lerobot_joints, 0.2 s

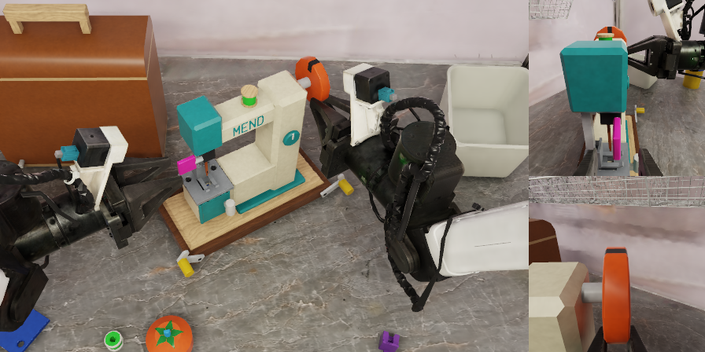R joints 20 105 41 64 -11 1, 451 -105 188, 86 51 1, 51 -86 -1, 15. L joints -14 97 26 71 44 2, 344 96 172, 53 -85 -1, -85 -53 -1, 28. Camera -29 0 681, 59 -4 -81, -2 -100 4
{"right_j1.pos": 20.0, "right_j2.pos": 105.4, "right_j3.pos": 41.5, "right_j4.pos": 64.3, "right_j5.pos": -10.9, "right_j6.pos": 0.7, "right_grip.pos": 16, "left_j1.pos": -14.1, "left_j2.pos": 97.0, "left_j3.pos": 26.0, "left_j4.pos": 70.6, "left_j5.pos": 44.0, "left_j6.pos": 1.7, "left_grip.pos": 30}

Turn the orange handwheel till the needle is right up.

{"right_j1.pos": 19.8, "right_j2.pos": 106.5, "right_j3.pos": 40.6, "right_j4.pos": 72.7, "right_j5.pos": -11.0, "right_j6.pos": 1.8, "right_grip.pos": 28, "left_j1.pos": -14.1, "left_j2.pos": 97.0, "left_j3.pos": 26.0, "left_j4.pos": 70.6, "left_j5.pos": 44.0, "left_j6.pos": 1.7, "left_grip.pos": 31}
